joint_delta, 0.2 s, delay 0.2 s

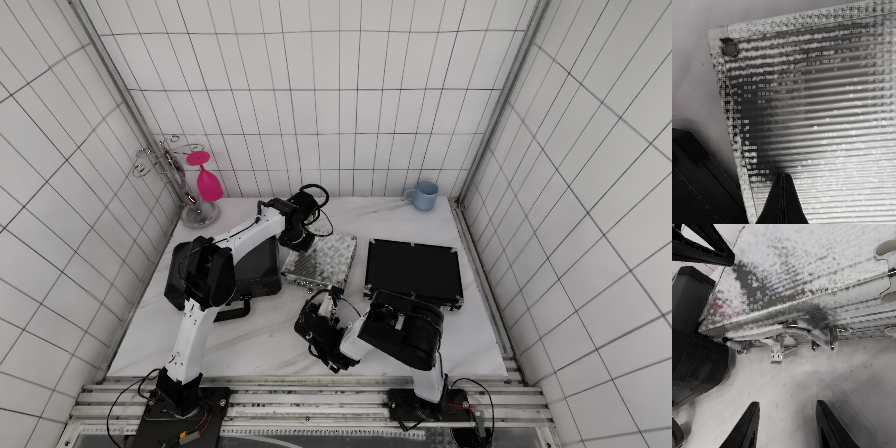R joints 66 108 33 37 40 68, 257 0 35, 84 28 -47, -6 -81 -58, 41. L joints -32 133 118 -62 -4 -9, 440 50 79, 24 -5 -97, -38 -92 -5, 0. Camera -149 -82 881, 66 2 -76, 1 -100 -1

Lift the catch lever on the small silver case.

R496579584494504329499 L505527485518526499500
